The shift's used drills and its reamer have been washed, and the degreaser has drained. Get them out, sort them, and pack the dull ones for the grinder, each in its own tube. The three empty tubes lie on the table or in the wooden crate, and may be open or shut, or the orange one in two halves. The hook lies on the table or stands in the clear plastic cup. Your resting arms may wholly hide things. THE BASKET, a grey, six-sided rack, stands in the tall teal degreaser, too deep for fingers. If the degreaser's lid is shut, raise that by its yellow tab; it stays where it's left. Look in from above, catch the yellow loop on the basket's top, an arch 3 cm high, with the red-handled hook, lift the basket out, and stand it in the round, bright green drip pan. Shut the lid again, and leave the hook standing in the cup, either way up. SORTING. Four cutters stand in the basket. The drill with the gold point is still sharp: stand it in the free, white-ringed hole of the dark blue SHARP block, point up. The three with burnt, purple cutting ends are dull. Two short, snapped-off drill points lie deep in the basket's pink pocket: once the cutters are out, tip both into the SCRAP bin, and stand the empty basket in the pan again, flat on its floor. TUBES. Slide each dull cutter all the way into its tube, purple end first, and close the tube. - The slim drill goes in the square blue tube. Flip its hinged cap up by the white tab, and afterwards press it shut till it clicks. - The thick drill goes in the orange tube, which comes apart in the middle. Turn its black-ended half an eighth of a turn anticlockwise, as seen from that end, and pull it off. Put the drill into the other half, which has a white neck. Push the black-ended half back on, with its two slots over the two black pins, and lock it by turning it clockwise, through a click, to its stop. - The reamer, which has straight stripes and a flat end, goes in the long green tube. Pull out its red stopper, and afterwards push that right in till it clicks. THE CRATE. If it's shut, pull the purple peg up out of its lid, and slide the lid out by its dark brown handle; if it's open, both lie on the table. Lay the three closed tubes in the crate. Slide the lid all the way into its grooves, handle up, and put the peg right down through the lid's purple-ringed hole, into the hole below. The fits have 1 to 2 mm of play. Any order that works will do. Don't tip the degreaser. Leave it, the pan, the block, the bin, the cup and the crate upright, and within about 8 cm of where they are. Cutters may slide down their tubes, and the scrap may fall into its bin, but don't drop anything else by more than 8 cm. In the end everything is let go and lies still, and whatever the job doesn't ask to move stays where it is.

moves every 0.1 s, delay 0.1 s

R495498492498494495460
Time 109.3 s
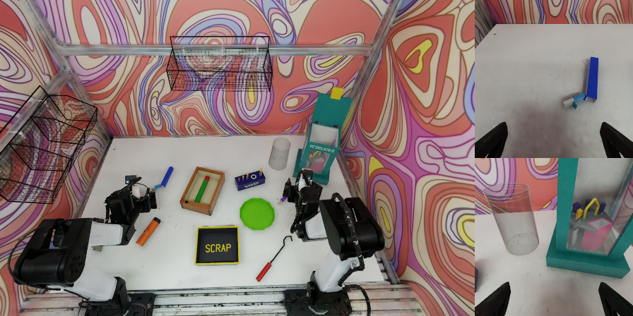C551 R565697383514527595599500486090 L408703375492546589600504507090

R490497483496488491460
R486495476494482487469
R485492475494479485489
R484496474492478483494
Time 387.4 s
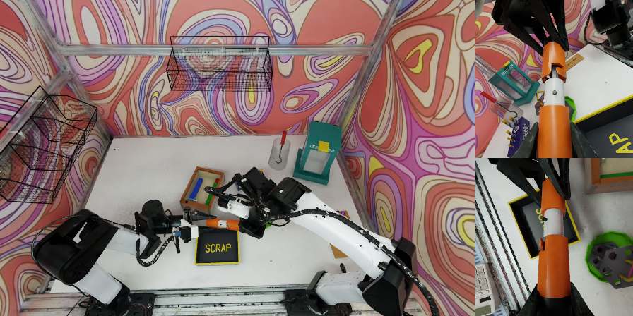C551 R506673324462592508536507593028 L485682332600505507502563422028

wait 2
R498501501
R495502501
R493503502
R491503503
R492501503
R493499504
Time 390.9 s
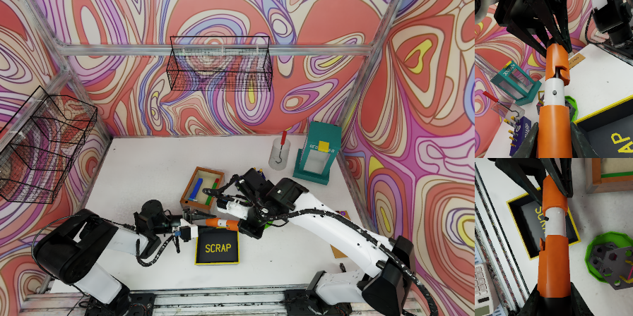C551 R506674324463593508535505593028 L485681332600504507503564423027

R504497498
R503498498 L500502500
R503499499 L500503501
R502500499 L499504501
R502501499 L499504501
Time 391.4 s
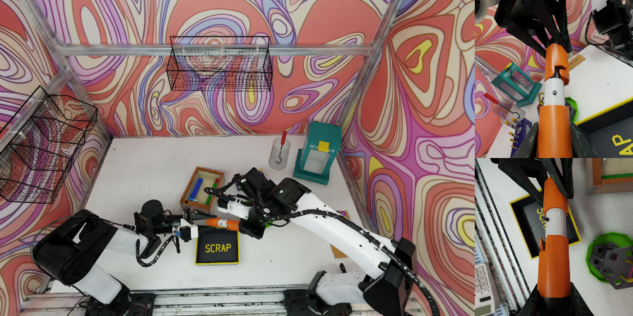C551 R506673324462592508535506593028 L485681332600504507503564424027

R502501499 L499504501
R502501499 L499504501
R502501499 L499504501
R504502499 L498503503
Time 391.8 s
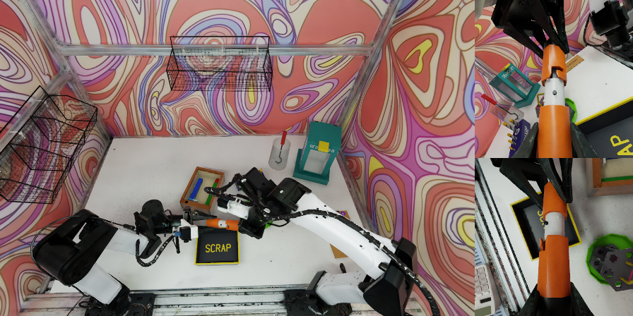C551 R505673324461592508535507594028 L485681332600504505502564423028

R504502499 L498504503
R505501498 L498504503
R501503500 L498504503
R497504501 L498504502
R493505503 L499504502
R491506505 L499504501
R491505505 L499503501
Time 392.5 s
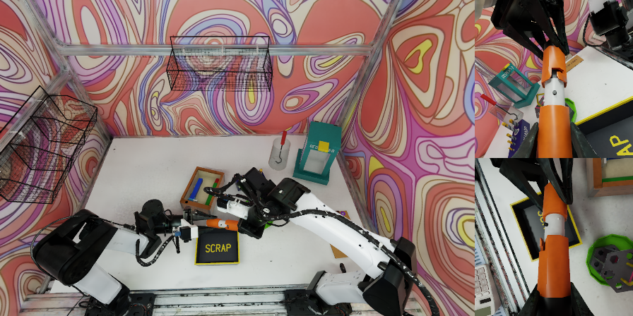C551 R504674324461592507534507594028 L485681332600505505501563422028

R491503506 L499502501
R491502505
R491502505
R491502505
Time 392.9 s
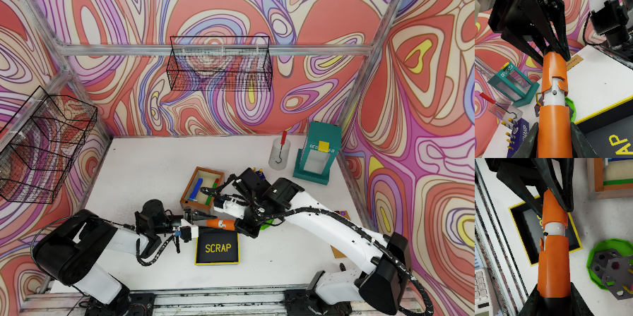C551 R502675325461592507534507594028 L485682332600505506501563422028

R490501505
R490501505
R492500505
R494499504
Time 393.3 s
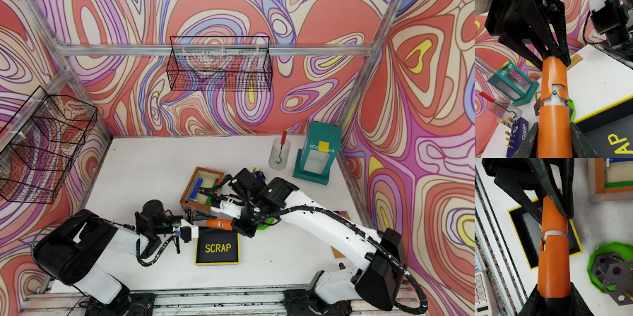C551 R500676326462592507534507594028 L485682332600505506502562422028

R495498504
R495498504
R495498503
R495498503
R495498503
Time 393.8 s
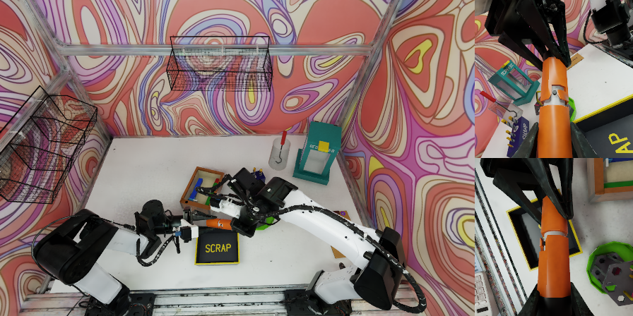C551 R499676326462592508535507593028 L485682332600505507502563423028

R497499502
R499499501
hold
hold
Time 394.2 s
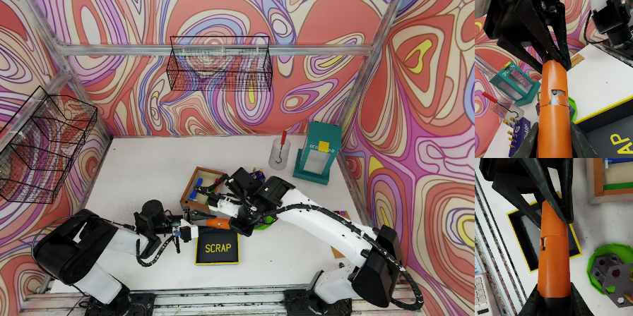C551 R499676326463592508535507593028 L485682332600505507503564423028

hold
R500499500495503503490
R500499500489505505490
R499499499484507507490
R498499497481508508490
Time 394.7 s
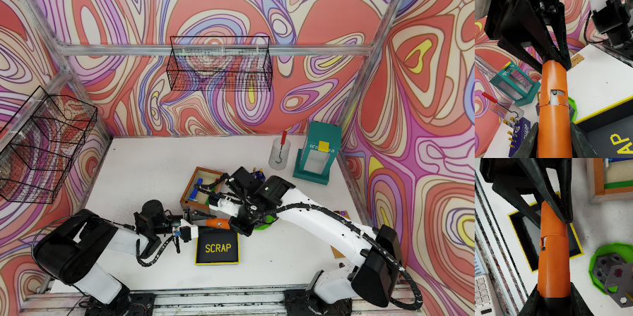C551 R499676326460592502539515591028 L485682332600505507503564423028

R498499496480508508490
R499498496480508508490
R499498496479508508490
R499498496479508509490
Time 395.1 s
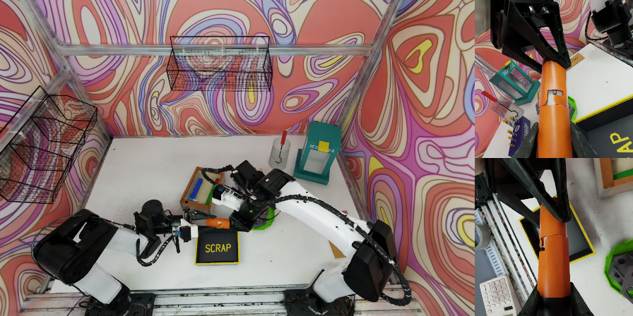C551 R499676326454588489545534583028 L485682332600505507503563422028

R499497496479508509490
R499497496479509509490
R499497496479509509490
R499497496479509509490
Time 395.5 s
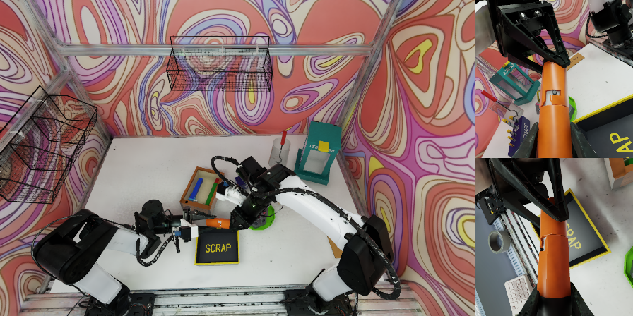C551 R498676326448583479549549572028 L485682332600505507503563422028

R499497496479509509490
R499497496479509509490
R499497496478509510490
R499498496478509510490
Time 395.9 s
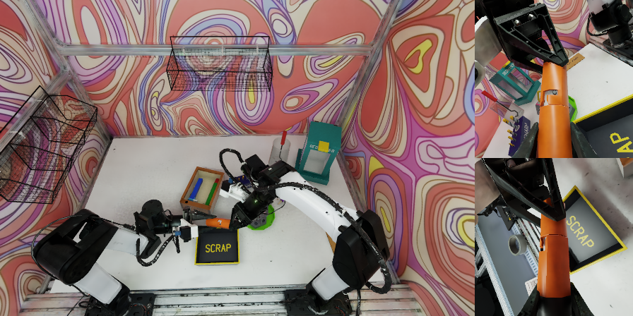C551 R498676325441575470551563558028 L485682333600505507503563423028

R499498496483506508490
R499498496489504506490
R500497496492503505490
R500497497492503505490
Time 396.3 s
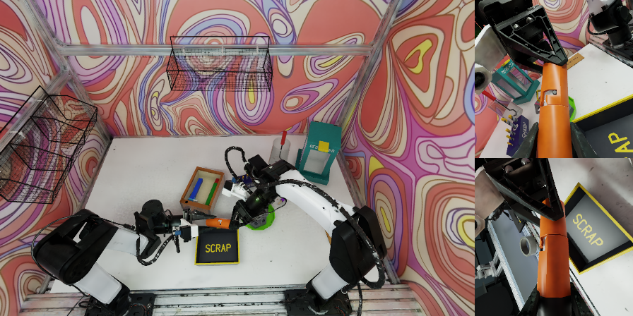C551 R498676325438571467551569551028 L485682333600505507503562421028

R500497497492503505490
R500497496492503505490
R499497496493503505490 L501498499
R499496497493502504490 L501498499503501500490
R499495497494502503490 L501497500504501499490
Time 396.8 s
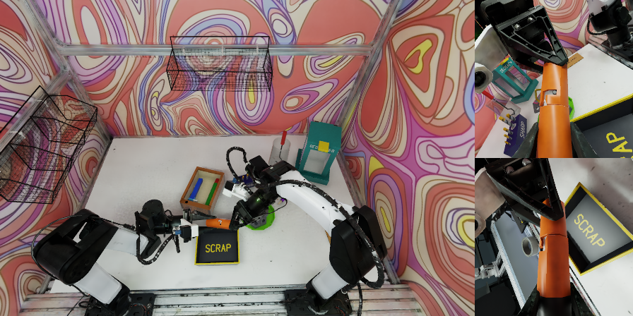C551 R498677325436569466550571549028 L485683332600506507502560420028

R499495497495501502490 L500496500505501499490
R499495497496501502490 L500496500505500499490
R499495498497501502490 L500496500505500499490
R498495498497501502490 L500496500505500499490
R500495497501499501519 L500496500505500499490
R501494497504498499519 L500496500505500499490
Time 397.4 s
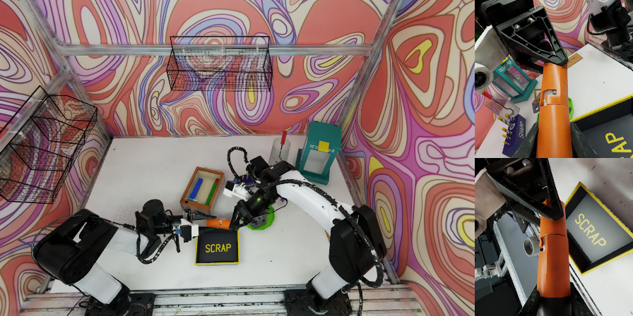C551 R498676325435567465550573547029 L485683332600506507502560420028

R501495498505498499516 L500497500504500499490
R504503498510495495500 L500501502496499500490
R519501501511497492500 L499504503491498501490
R533497505511499490500 L499505503490498502490
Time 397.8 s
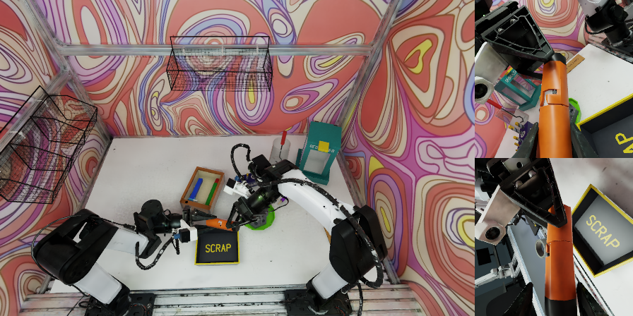C551 R497673325430561463547579539045 L485680332600503505501570428028

R535497505512499489500 L500505503491498502490
R538506504512503486500 L497506511487491502490
R539517502510507481500 L494505519485485502490
R544527504509512477500 L492504525483480502490
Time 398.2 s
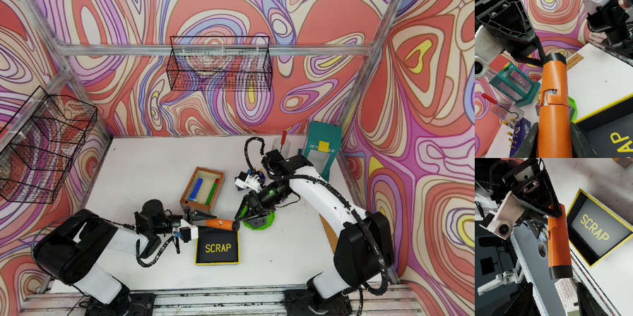C551 R507668329426562473554578532045 L484682334599506512506561421028

R547533508507516474500 L490505528482477502490
R547536510507517473484 L489507530481475503490
R548536513507518472484 L488509531480475503490
R549535514507518472492 L488510530480475503490
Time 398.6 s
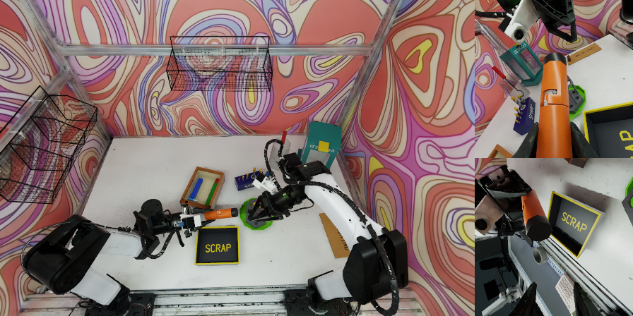C551 R517672330429569485567573516030 L482683341595511529520549415028

R550534515506519471500 L489510530480475503490
R550534515506519471500 L489508531481474503490
R551533515505519470500 L489504533483474502490
R552533515505519470500 L489501535484474502490
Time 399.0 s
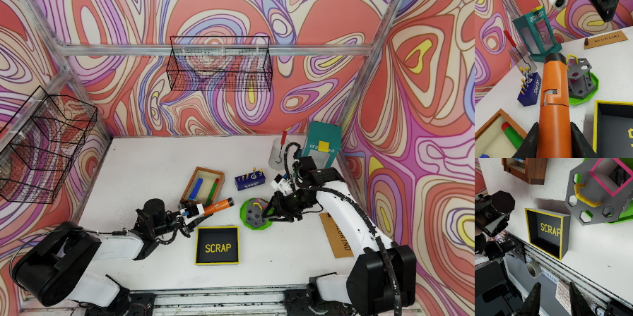C551 R528677334437578500578562493030 L479687349584524549541532415028

R554531515504520470500 L488502535484474502490
R555531515504520470500 L488502533484474502490
R556530515503520469500 L487502532484474502490
R556529515503520469500 L487501531484474502490
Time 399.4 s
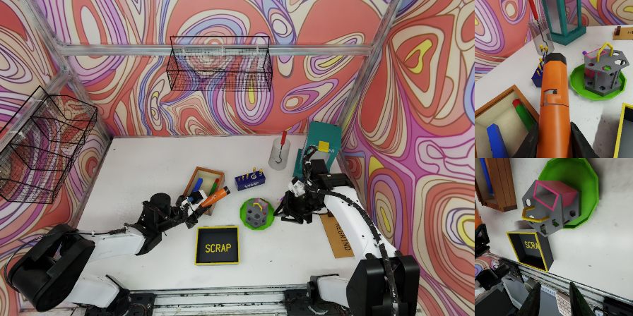C551 R538682337447584510580553473030 L476689356572534561557521421028

R557528515502520469500 L487500531484474502490
R558527514502521469500 L487500531484474502490
R559525514501521468500 L486503530483474503490
R559525513500521468500 L485508529482474503490
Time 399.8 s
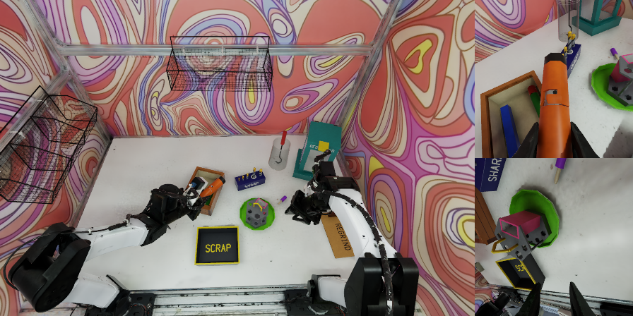C551 R549687341462591518577542451030 L474688365556545570574511434028

R560524513500521468500 L485512527482474504490
R561525513499521468500 L485512526482475504490
R562524512498522468500 L485511525482475504490
R562523512497522468500 L484509525482475504490
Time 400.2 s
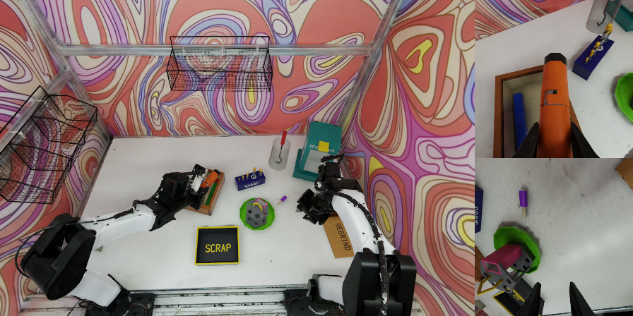C551 R561693345480595522565530430030 L471690374536561571588502453028

R562521512497522468500 L483509525482474504490
R563520511496522468500 L485509516487481503490
R563518510496522467500 L488509507492487503490
R563516509496523467500 L488508501495493503490
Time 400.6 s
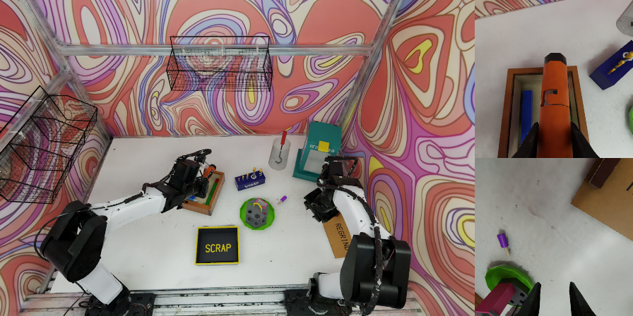C551 R571698349494598520549520415030 L470691378525569568594498467028

R563513510496523467500 L491504503498495503490
R562509510496521468500 L494501505500497502490
R558505510497518469500 L496499507501497501490
R553500510497514470500 L497498507
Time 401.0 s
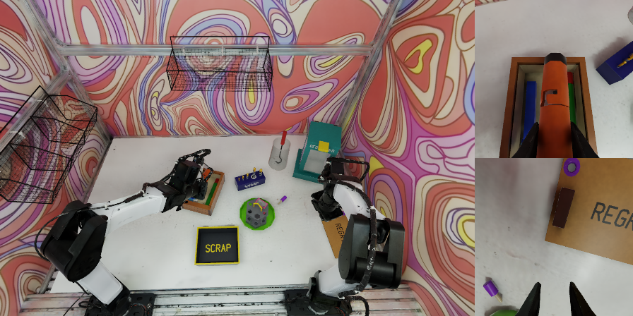C551 R583705351511599513526510404030 L468693378521572566595499470027

R543496506497508472500 L498497506
R540495504497506474500 L499497503
R537495502496505474500 L500498501
R537495502495504475500
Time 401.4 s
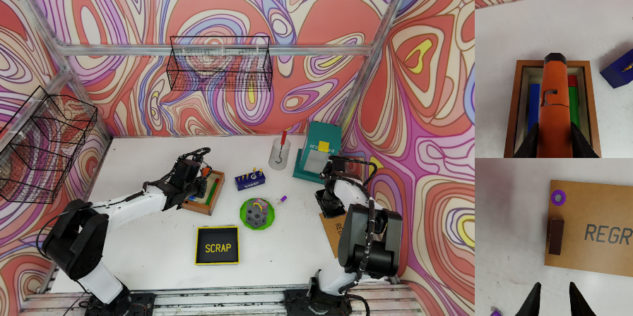C551 R587706353517598511517509402030 L467692379520571567596500471027

R536495502495503475500
R535494501495502476500
R535494500495502476500
R534494500494502476500
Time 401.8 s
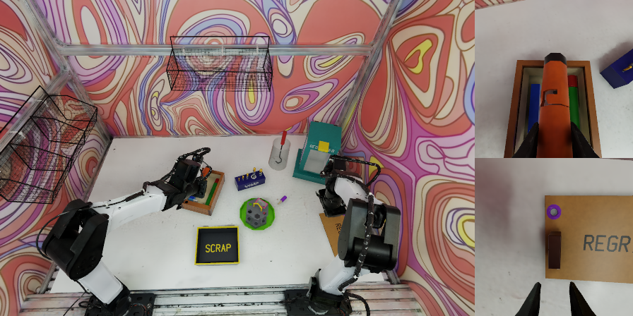C551 R591707354521597509509507401030 L467692379520571567596500471027

R532493500494501477500
R528492499494499477500
R526491498495497478500
R525491497494496479500
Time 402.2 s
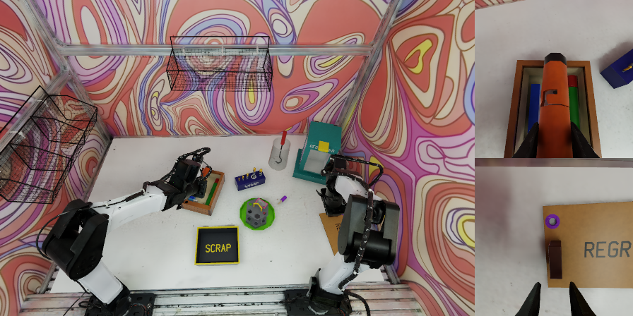C551 R592708355523597507505507400030 L467692379520571567596500471028

R524491497494495479500
R524491496494495479500
R523491496494495480500
R522492496495497482500
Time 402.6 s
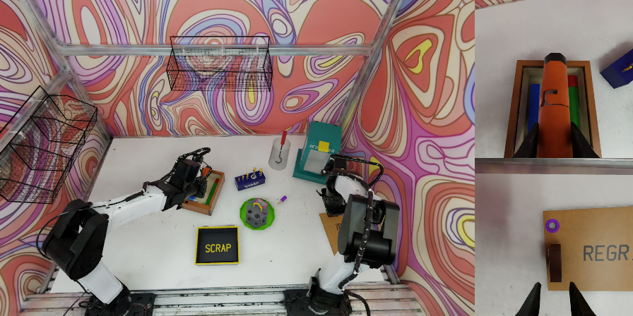C551 R594707355528596507507505400030 L467692379520571567596500471028

R520492495495498484500
R518493495496499486500
R517494495497500488500
R514495496498501490500
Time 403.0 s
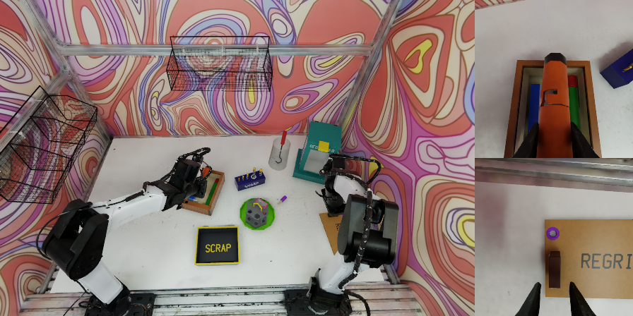C551 R596707355533594506510503401030 L467692379520571567596500471028

R511496496498502492500
R508497496498502494500
R505498497499502496500
R502499498
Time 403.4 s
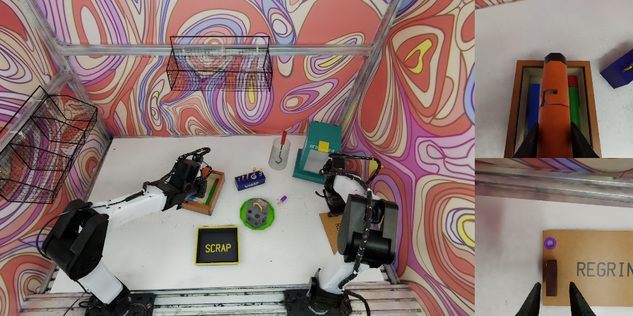C551 R599706354540592504510500401030 L467692379520571567596500471028

hold
hold
hold
hold
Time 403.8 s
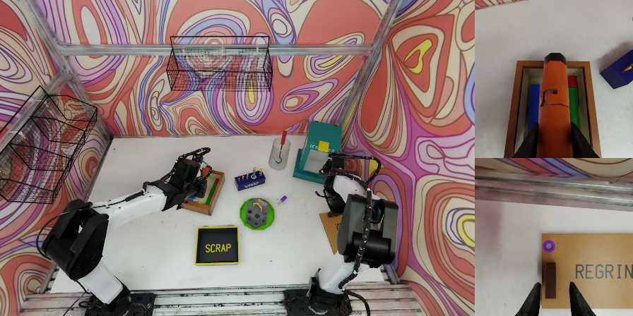C551 R599705354541591504509500400030 L467692379520571567596500471028

L501514500
L501525500
L500528499
L499536497498500502490
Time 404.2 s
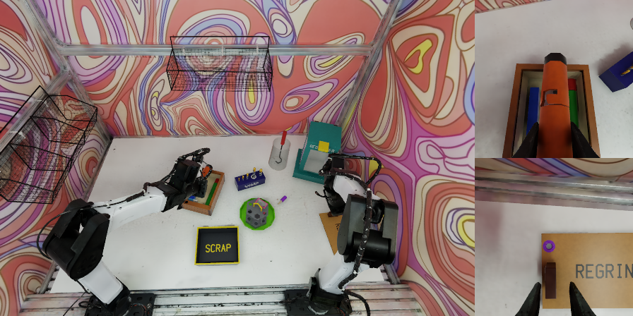C551 R599705354541591504509501400030 L468696379521570568596499471028

L499533497
L500529498
L499526498
L499521498
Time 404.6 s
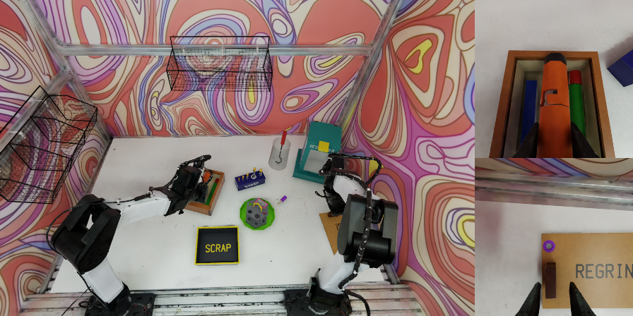C551 R599705354541591504509501400030 L468702379521570568596499471028

L498519498
L498519498
L497521497
L497522496497499502490
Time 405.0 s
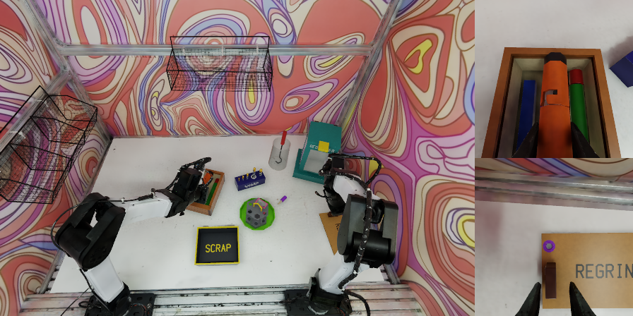C551 R599705354541591504509501400030 L468704380521569569596499471028

L497522496498499502490
L497520497
L497517497
L496514497
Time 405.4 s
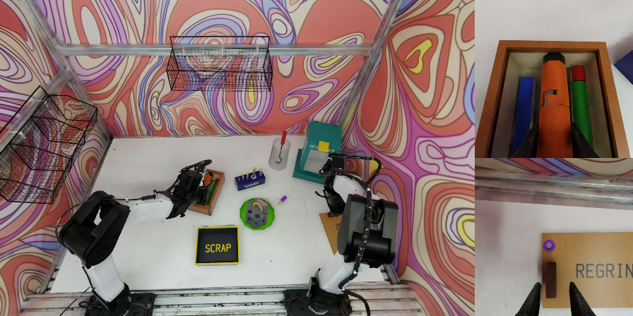C551 R599705354541591504509501400030 L468707380521570569596499471028

L496512497
L496512497
L497512496
L497511497
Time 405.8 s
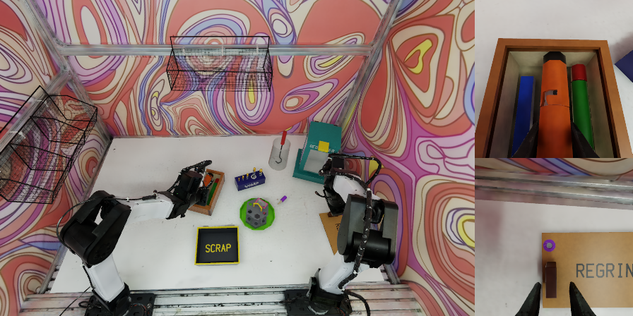C551 R599705354540591504509501400030 L468708379521570569596499471028

L497508497
L497504498
L499501499
hold
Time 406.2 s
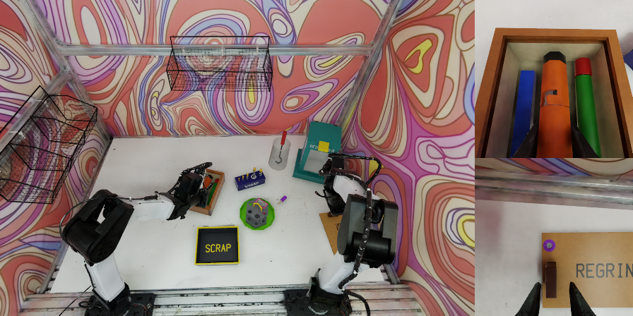C551 R599705354540591504509501400030 L467710379519571568596500472028

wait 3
R499512502500499500500 L500500499499500500514
R496524504 L500500499499500500508
R497533503 L500500499499501500507
R498534504
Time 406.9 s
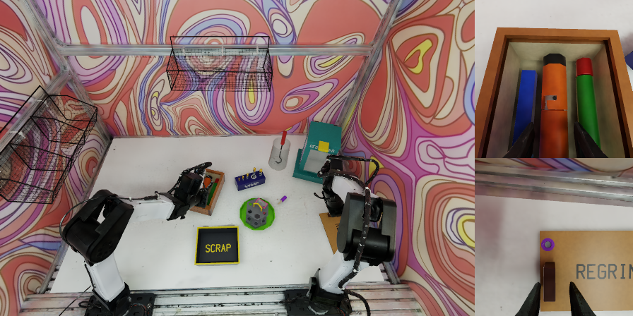C551 R598711353540592502510498401030 L467710379519571568596500473036

R501520507503500500500 L499493496
R502509508504500500500 L498486493
R502501508504500499500 L498476491
R502500505503500499500 L498465490
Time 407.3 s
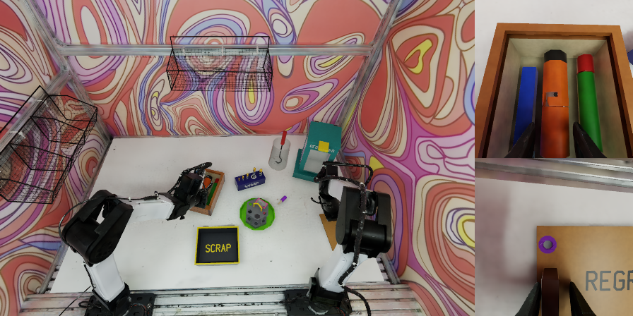C551 R597716354540592503510499401030 L466709378519572567596501473036

R502500503 L495459489
R501501502 L492456489
R501501501501500500470 L480464489500503500500
R501501500501500500470 L469472489499505501500
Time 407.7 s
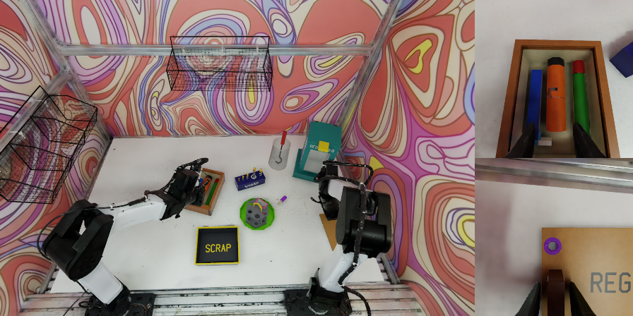C551 R598716355540592504510500401013 L463695374521570568596499472036

R501500500501500500488 L466483489498506501500
R501500500500500500487 L462493485497508503500
R501500500500500500487 L463498482496510503500
L464497482496511503500
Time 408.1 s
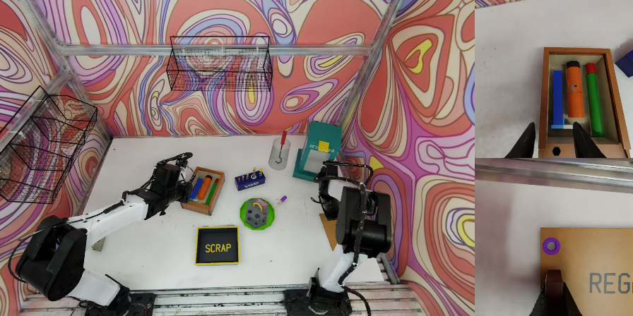C551 R598716355540592504510500401013 L449691372520571567596500471036

L464493482497512502500
L466492482498513501500
L467494481498514501500
L468495480498514501500
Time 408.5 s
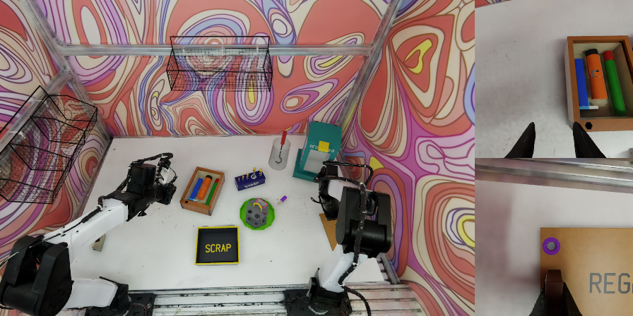C551 R598716355540592504510500401013 L436688370522572566595501468036

L469495480497515501500
L473496480497514501500
L485497483498513500500
L491494486499513500500
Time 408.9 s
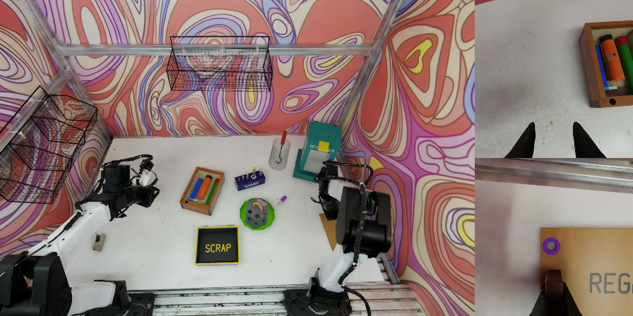C551 R598716355540592504510500401013 L424688366524575562593501463036

L492492488500512499500
L490490490501510499500
L491486494502509499500
L495485496503509499500
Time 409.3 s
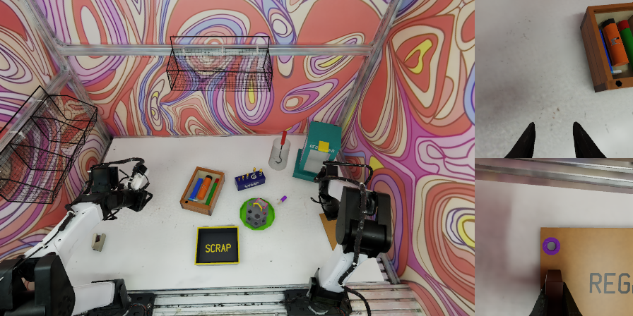C551 R598716355540592504511500401013 L419689363527576558591500458036

L497485497503508499500
L498487496503507499500
L498488496503507499500
L497487497503507499500
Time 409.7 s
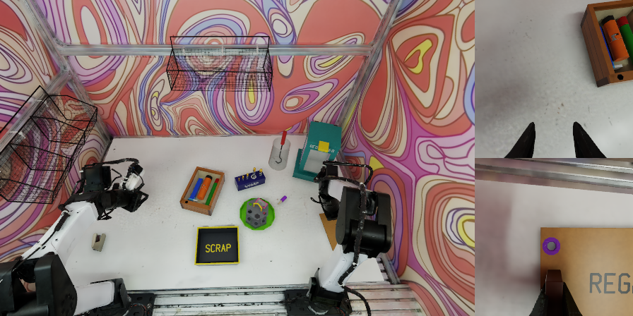C551 R598716355540592504511500401013 L416688362529577557589500455036

L497486498503506498500
L500487499503506498500
L504489499503505498500
L506490499502505498500
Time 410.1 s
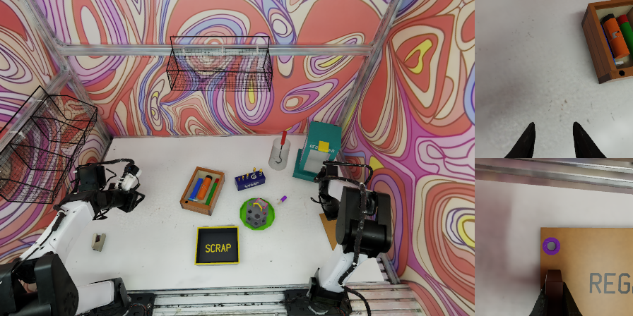C551 R598716355540592504511500401013 L414687362530576557589500454036

L505490500503504498500
L505490500503504498500
L505490501503504498500
L504491501503503499500
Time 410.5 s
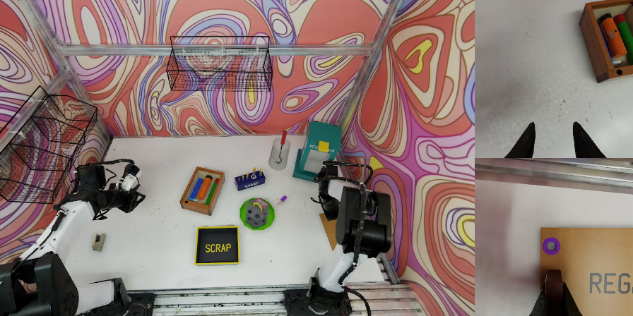C551 R598716355540592504511500401013 L415687361532576557588500452036

L502492501502502499500
L501496500
hold
hold
